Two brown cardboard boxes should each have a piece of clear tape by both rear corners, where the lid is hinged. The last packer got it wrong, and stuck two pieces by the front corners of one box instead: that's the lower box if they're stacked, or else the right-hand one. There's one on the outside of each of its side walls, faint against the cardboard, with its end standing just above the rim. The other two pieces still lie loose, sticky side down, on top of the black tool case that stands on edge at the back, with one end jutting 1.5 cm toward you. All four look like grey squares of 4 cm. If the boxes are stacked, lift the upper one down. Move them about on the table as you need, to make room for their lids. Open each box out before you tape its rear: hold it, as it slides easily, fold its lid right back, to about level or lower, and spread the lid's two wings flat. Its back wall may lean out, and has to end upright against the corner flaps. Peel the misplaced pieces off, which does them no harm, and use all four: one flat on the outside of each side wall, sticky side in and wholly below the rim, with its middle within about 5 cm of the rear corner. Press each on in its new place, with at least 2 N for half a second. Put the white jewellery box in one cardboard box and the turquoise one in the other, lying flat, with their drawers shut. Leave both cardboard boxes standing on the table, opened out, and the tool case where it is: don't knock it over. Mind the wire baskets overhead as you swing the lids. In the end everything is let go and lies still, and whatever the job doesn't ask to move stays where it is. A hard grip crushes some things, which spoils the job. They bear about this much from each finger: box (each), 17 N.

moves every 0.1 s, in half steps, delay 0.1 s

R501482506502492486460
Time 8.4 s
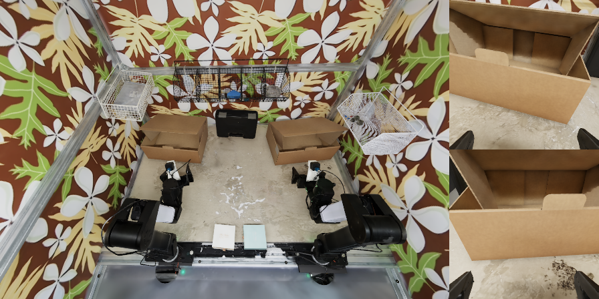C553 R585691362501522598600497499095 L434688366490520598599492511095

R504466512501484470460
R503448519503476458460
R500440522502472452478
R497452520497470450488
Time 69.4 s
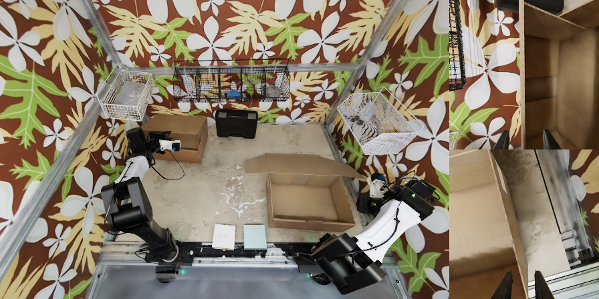C553 R620675308513592537594501466023 L425664399540537584494592461033

R505486497503506496500
R504486498
R502490499
R502496499
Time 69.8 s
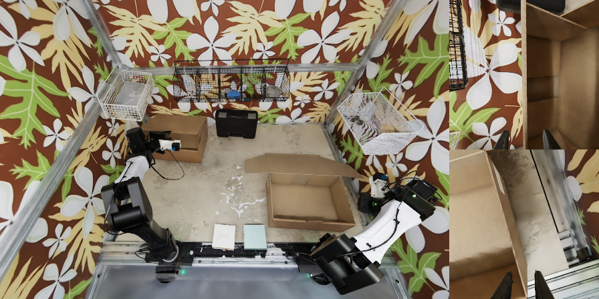C553 R621673308515591538593499464023 L425664399540537584494592462033

hold
hold
hold
hold
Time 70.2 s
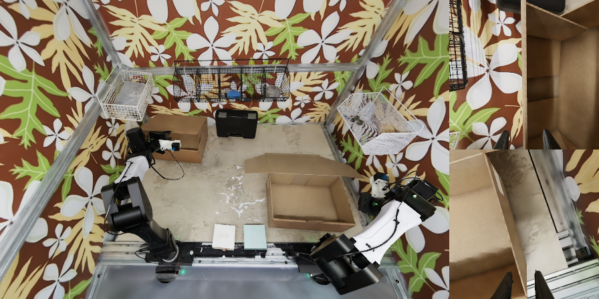C553 R621673308516591538593499463023 L425664399540537584494592462033

R471498508500484500500 L504510521
R441496517501470502500 L506520542
R438496518501468502500 L507520548
R425498520501462502500 L508526559498496501500
R419500521500460504500 L514524562
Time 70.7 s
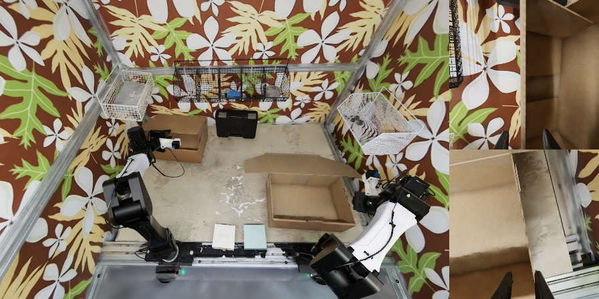C553 R613671310511591541597499476023 L425667404540538583496592460033

R429504518500464504500 L514516558
R427504515500464504500 L508512538
R423504517500464504500 L505506518
R429506516498468505500 L504500512
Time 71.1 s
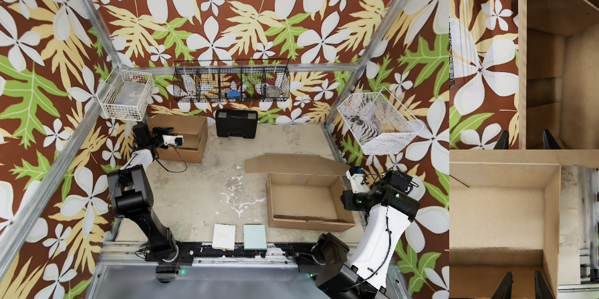C553 R603670313504590544600498495023 L426670410540538584496592460033

R429506514497468504500 L505500511501498502472
R427506515497468504500 L505502511501500502472
R438504514499472503500 L505500511501500502487
R437502517499472503500 L505508506
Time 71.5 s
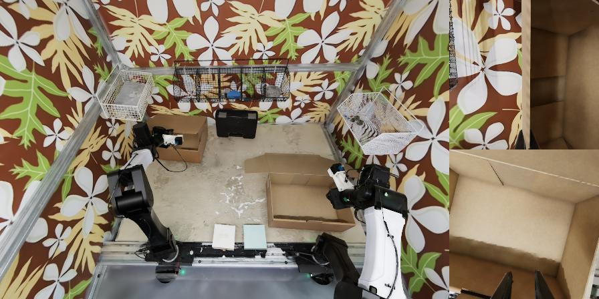C553 R588669317491590543598500521023 L426667411539536585495593463004

R435500522500470500500 L504516503
R441498521502472499500 L503520501495498498500
R439496526503472501500 L502520499495498498500
R437492530504470500500 L501518497495500498500
